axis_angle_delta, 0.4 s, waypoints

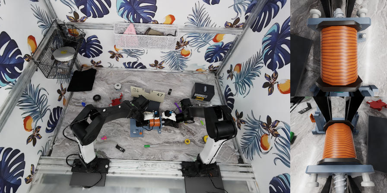R 268 -107 40, -7 85 -53, 100 8 -1, 24. L 258 1 53, 5 -44 -90, -100 -10 -1, 26. Camera -144 17 936, 56 0 -83, 3 -100 2

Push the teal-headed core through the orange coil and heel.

right position: -0.2 0.2 0.3; rotation: 0.94 -0.02 0.33 1.4
left position: -0.2 0.2 0.1; rotation: 0.20 0.98 0.03 0.5; gripper: 1.2
